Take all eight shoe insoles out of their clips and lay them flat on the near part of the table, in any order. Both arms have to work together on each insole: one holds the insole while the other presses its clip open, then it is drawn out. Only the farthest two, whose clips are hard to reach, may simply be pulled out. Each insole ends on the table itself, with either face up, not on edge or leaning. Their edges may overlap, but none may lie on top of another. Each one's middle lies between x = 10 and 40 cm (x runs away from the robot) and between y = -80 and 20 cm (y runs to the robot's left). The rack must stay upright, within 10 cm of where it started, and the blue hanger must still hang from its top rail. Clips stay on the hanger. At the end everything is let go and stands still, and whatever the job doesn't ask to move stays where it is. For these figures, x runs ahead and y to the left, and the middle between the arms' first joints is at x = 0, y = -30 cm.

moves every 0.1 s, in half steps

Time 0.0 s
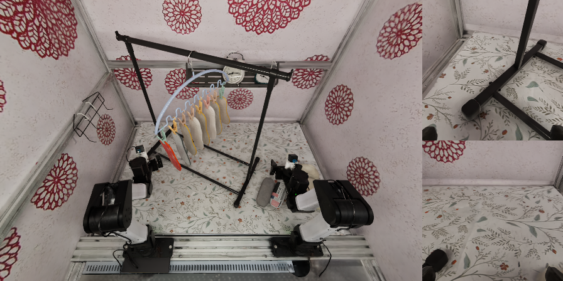C550 R596691373503522598600501497094 L423690381478533592597496524093

R490490499500498500460 L504494499500506500500
R483478497503494500460 L510488496497512500500
R459450490506488500460 L521470487497528500500
R441426483508482500480 L531448480499542501500
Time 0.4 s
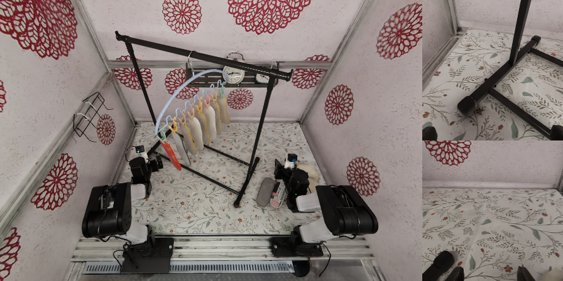C550 R593686372499520598600501501041 L424689380484535592598496519093

R428414470508476500489 L544432468501554501500
R429420460506476500500 L559434458500562503500
R429434449499474499500 L572436445499568501500
R427442441496472499500 L578436436500570500500
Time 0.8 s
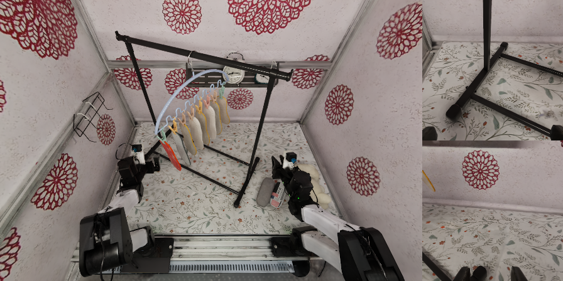C550 R581670365486510598599500515036 L430677374508533594600496493093

R412434432496464499500 L584436422504572499500
R401426426497458497500 L588436412506572497500
R381416423496450499500 L593434398510572496500
R369410422496446496500 L596428390514572494500
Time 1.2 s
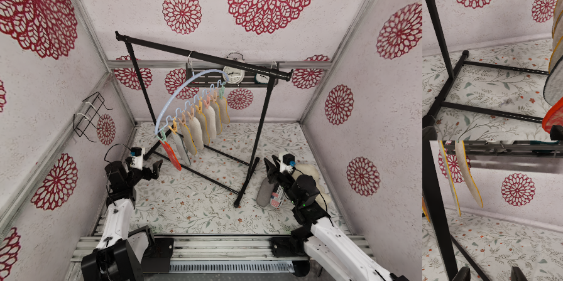C550 R564653353462503592593500538036 L440667361536527589593496464093

R360404428496446496500 L591432390516566493500
R361402435494448494500 L586438391517560492500
R363404456497458492500 L569454414513548493500
R363406476500468492500 L555464434510538493500
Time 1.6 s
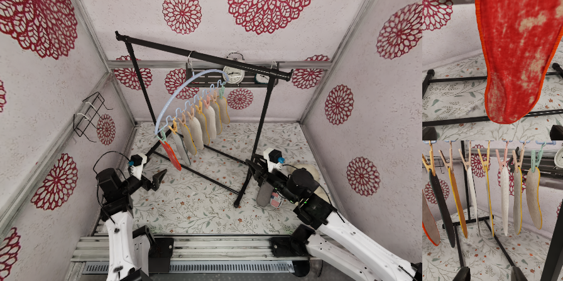C550 R539636342434504575575499566036 L451658347557519580581499442093

R361414497503478489500 L535476459506526494500
R360420510507484490500 L520484477503516497500
R359430517508492492500 L511484486504510499500
R359434514511494494500 L507482490506506500500
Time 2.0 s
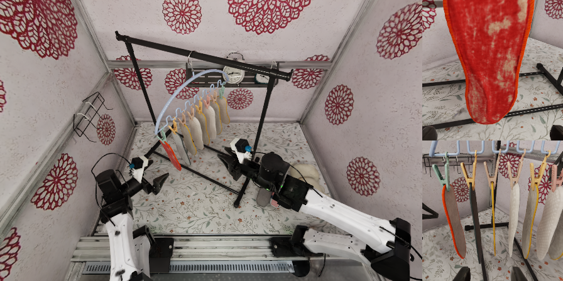C550 R512628343425511566565494575036 L454658344563517575577496436093

R353446505513496496500 L504482493504504501500
R352458501513496499500 L504484493504504501500
R363470493513498499500 L503486494504504501500
R376474489513498501500 L501492496
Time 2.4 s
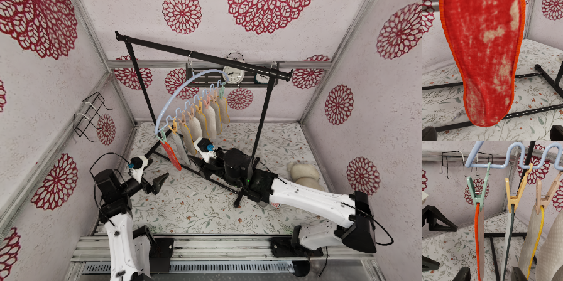C550 R486628342422514561559487579036 L454656343564516575576498435093

R412472491511502506500 L501496499
R441468494510502507500
R476466501508506508500
R492462503507506510500
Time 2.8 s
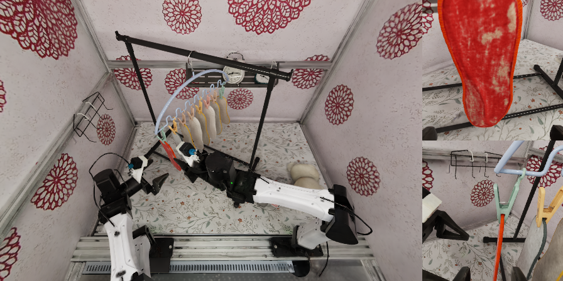C550 R477629340421514560558485580036 L454655343565516574576498435093

R499464504507504510500
R497466503506504508500
R497468503504502510500
R497468503504502510500
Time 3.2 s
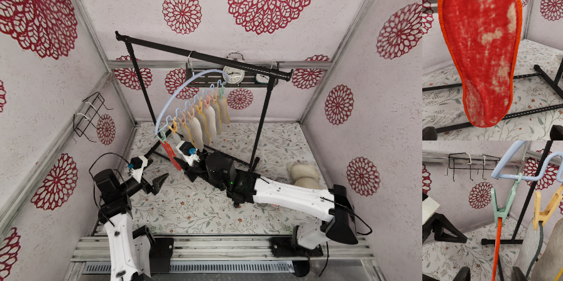C550 R477627340422512561559484579036 L454655343565516574576498435093

R497474500504502507500
R497482500
R497494500
hold
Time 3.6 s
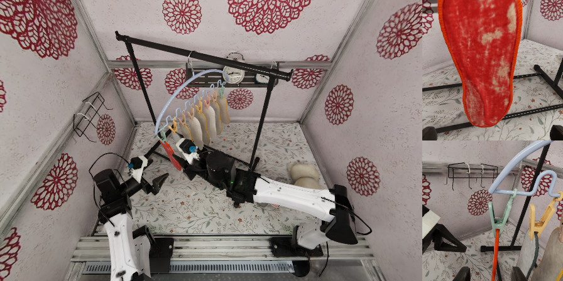C550 R476623340422508562561485578036 L454655343565516574576498435093

R499506501
R500506500
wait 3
R494502506 L503502506
R490504513 L506502511
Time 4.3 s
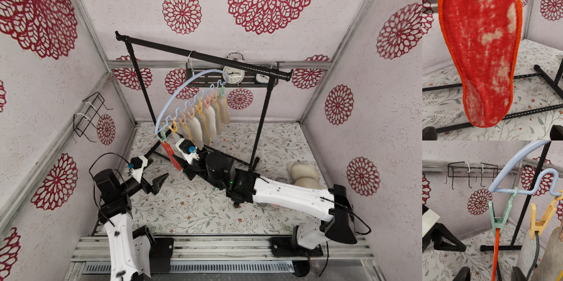C550 R476624341422509562561485578036 L454655343565516574575498434093

R475504528500504500500 L516506527501498499500
R465502541 L521510541503496497500
R458500548500506503500 L531516557504494496500
R462500555500508503500 L531518568504490493500
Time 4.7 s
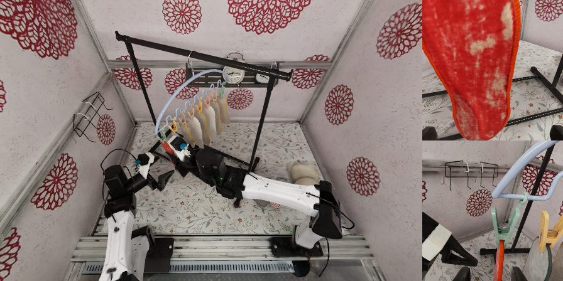C550 R469625345423509563561484577036 L460656348568515572573498431093

R472496545500506503500 L527510567507488493500
R480494537500506503500 L520500562511486494500
R491494525 L508492545513486496500
R497496520 L504490533513488496500
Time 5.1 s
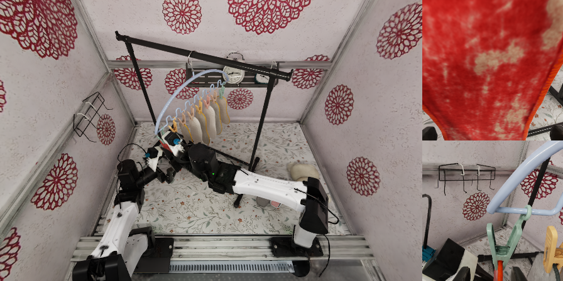C550 R465625349424508564563485576036 L465658357567513573574497432093

R501500516 L496492518508490497500
R503502514 L496500510506492497500
R503502514 L496506504501494499495
R504502513 L497508500501496499495
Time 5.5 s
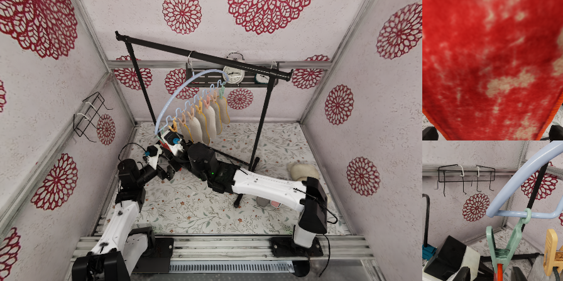C550 R465624349424507564563485576036 L465656358566510575575499434092

R504504513 L499512499499496499494
R504506513 L499512499499498499494
R503506508 L499510499499498499494
R500504503 L500504500500498500494
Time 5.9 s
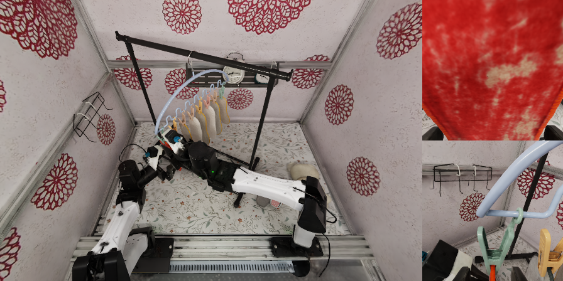C550 R465625351425508565564485575036 L465658358565510575576498435082

L500502500500498500494
L500500500500500500494
L499500499500500500494
L499500499500500500494
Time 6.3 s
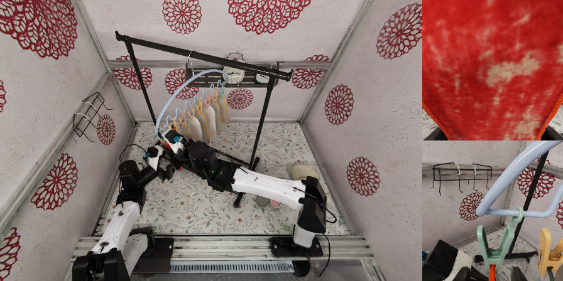C550 R465625351425508565564485575036 L465658358565510576576498435074

L500500500500500500494
L500500500500500500494
L500500500500500500494
L499500499500500500494
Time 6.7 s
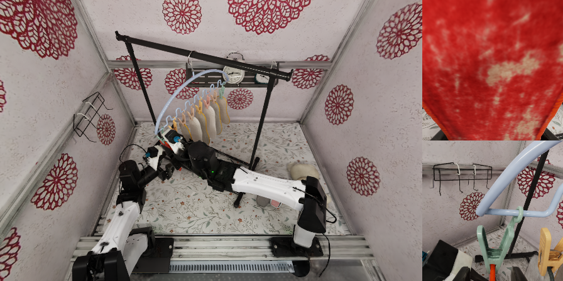C550 R465625351425508565564485575036 L465658358565510576576498435066

L500500500500500500494
L500500500500500500494
L500500500500500500494
L500500500500500500495
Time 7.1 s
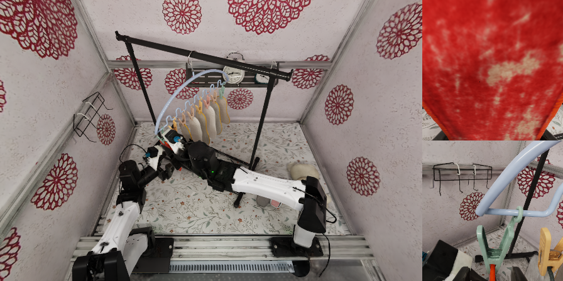C550 R465625351425508565564485575036 L465658358565510576576498435064

L500500500500500500507
hold
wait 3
R496502507
R491504514501502501500
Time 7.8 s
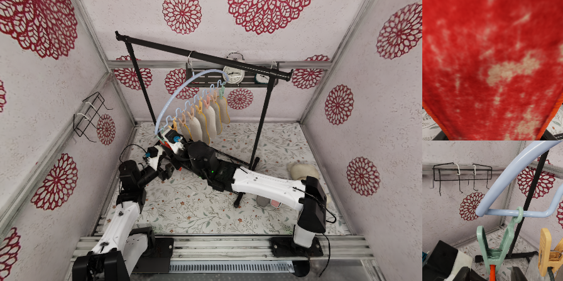C550 R465625352425508565564485575036 L465658358565510576576498435064

R483504523
R477504528
R477494531503504506500
R482486527503502506500
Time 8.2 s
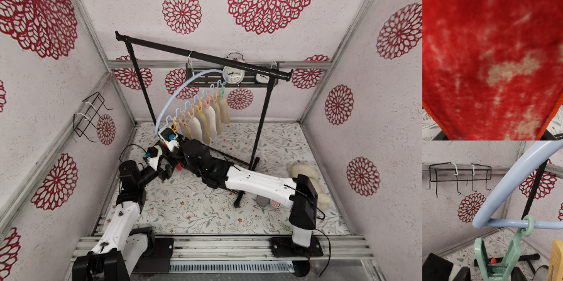C550 R461626355425507566565485575036 L465658358565510576576498435064

R489478517504502507500
R494472511504502507500
R499474507504500507500
R500478506503500506500
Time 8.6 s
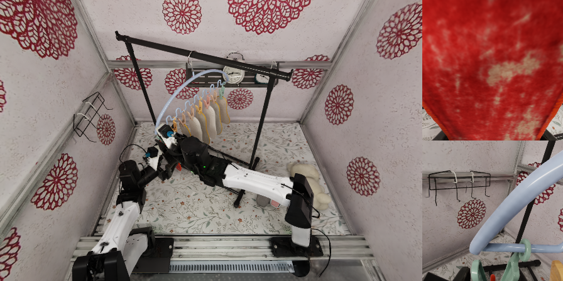C550 R459622356425504566565486574036 L465658358565510576576498435064

R500488506
R500492506
R500496506
R500500506
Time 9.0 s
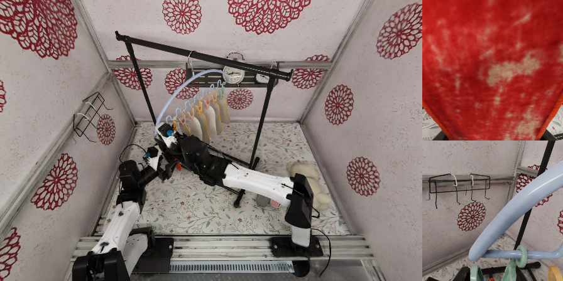C550 R459621356425503566565487574036 L465658358565510576576498435064

R501496507501500501492
R501492507501500501492
R501488504501500501485
R501486504500500500485
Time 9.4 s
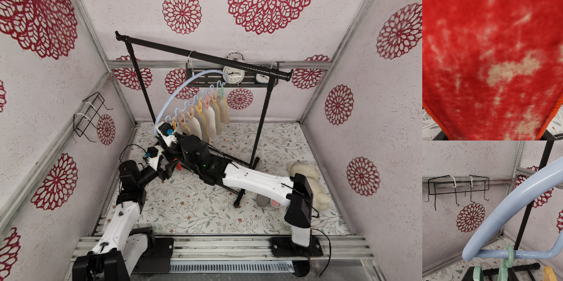C550 R459620357425503567566487574021 L465658358565510576576498435064

R503488503500500500485
R501496504500500500489
R501506504500500497490
R501508504500500497494
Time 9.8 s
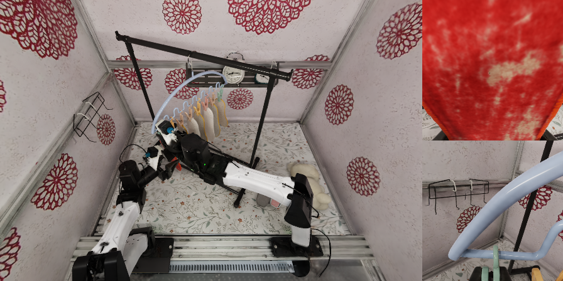C550 R459618356425501567566487574015 L465658358565510576576498435064

R501508504500500497494
R501508504500500497494
R501508504
R500508503
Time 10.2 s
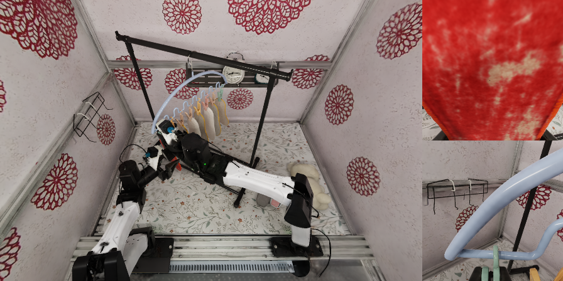C550 R460618357426502567566487574015 L465658358565510576576498435064

R500508500
R500506500
R500506500
R500506500
R500506500
R500506500
R500506500
R500506500
R500506500
hold
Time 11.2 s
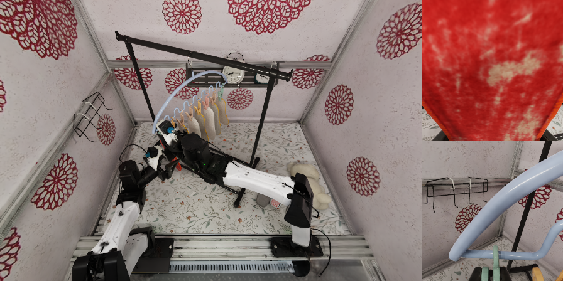C550 R460619357426502567566486574015 L465658358565510576576498435064

hold
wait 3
L500508500
L501514501
L503536503
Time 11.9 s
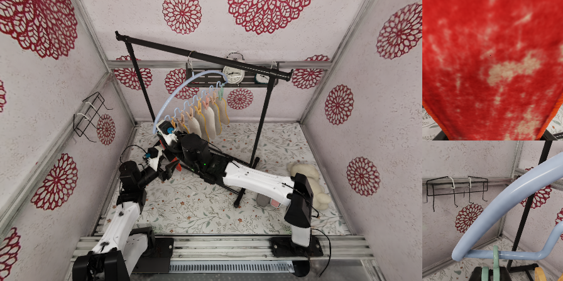C550 R460619357426503567566486574015 L465659358565510576576498435064

L503552506
L493552496494498506500
L486534486491496511500
R497496497 L479512479491494517500
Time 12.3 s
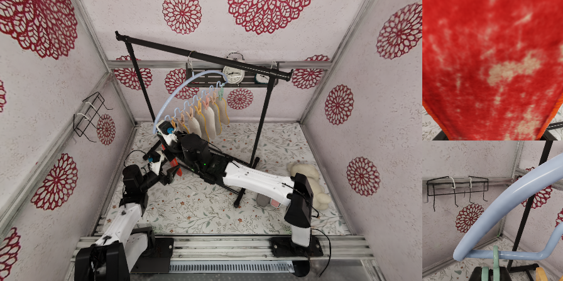C550 R460619357426503567566486574015 L464667357564515575577496436064

R496494496 L473514473484494518500
R492490492 L470522473477492520500
R489488486 L469524472473492521500
R486488483 L468530470469494523500
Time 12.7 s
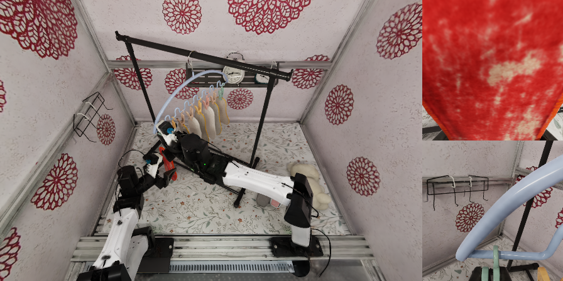C550 R459620357426503567566486574015 L461668353559523577579499439064

R486484483 L463534472466494525500
R483482480500500503529 L455538480462494535500
R483480477500500503529 L449542486459494544500
R487480482500502503519 L443542503459498552500
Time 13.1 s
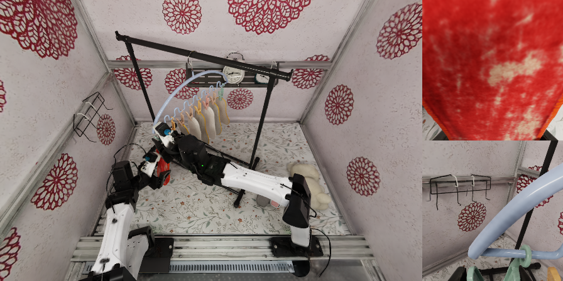C550 R458620356425504566565486574042 L454669352551542575582503443064

R490478487 L439550515456502558500
R500482486 L436554524457510562500
R510488482500500500500 L438550528460516565500
R528500466497498497500 L441550525462522564500
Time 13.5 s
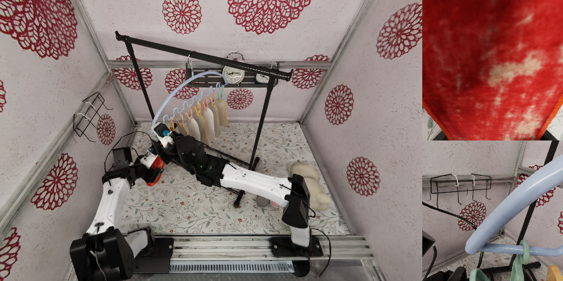C550 R457622355426506567566485574042 L443677359534571561578514440064

R547506451497496494500 L445546524463528562500
R575486462499496499494 L448550521460532559500
R595456482501498507494 L449550517459534558500
R598440507503498511500 L450550513456538555500
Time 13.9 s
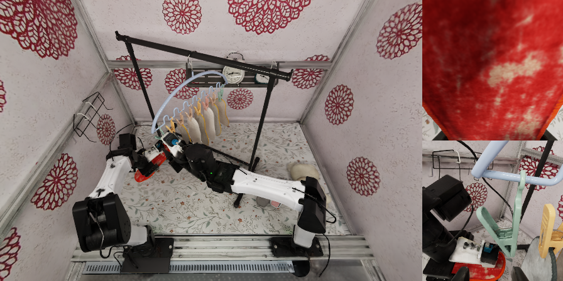C550 R467628351426514566564483575037 L435684365518588544564523426064

R593442526504500513500 L449550508456540552500
R568450526504498513500 L450550504453544549500
R544462510504496510500 L452552500450546547500
R518464493504492510500 L458550497450548544500
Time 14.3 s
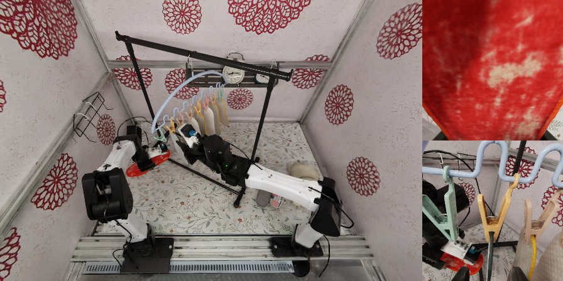C550 R478626357428513568566484573037 L428691370502597524543521412064

R509462486504494510500 L458550494448548541500
R507458484506494511500 L459554493448550538500
R509454486506496511500 L459558493446550537500
R509454486506496511500 L467574490456542530500
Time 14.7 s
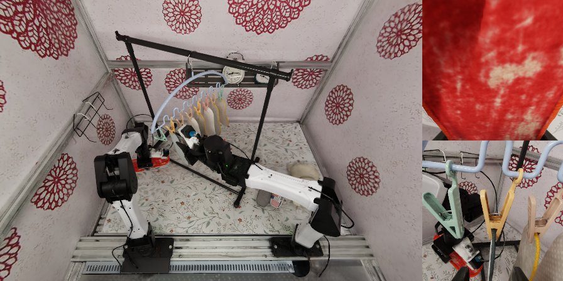C550 R478627357426513566565484575037 L421700374487599506519509402064

R510454487506498511500 L476586490466532523500
R509458489504498510500 L486582491479520513500
R506470492504498507500 L490580496487512507500
R500488497 L496564496492508503500
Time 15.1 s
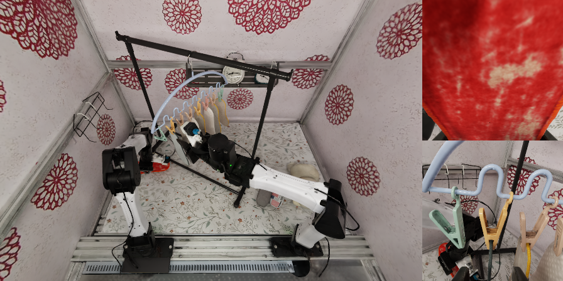C550 R479621355425508566565486575037 L419711375480598501510503401064

L499550496493506501500
R497506500 L500532492493504501500
R499506501 L501524487490504501500
R499506501 L503520480489504500500
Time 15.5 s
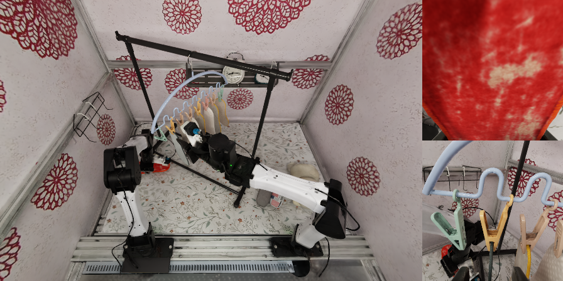C550 R479620355425507566564486575037 L418714377479598504509506401064

R499506501 L503520477486504500500
R499506501 L504520476484504499500
R499506501 L504518476484504499500
R499506501 L504516476487502499500
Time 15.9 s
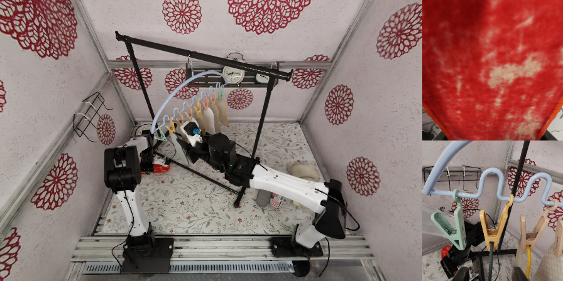C550 R479620355425507566564486575037 L419715376479598502508503400064

R499506501 L504508482490502499500
R499506501 L504504487493502499500
R499506501 L503502492
R499506501 L501502496
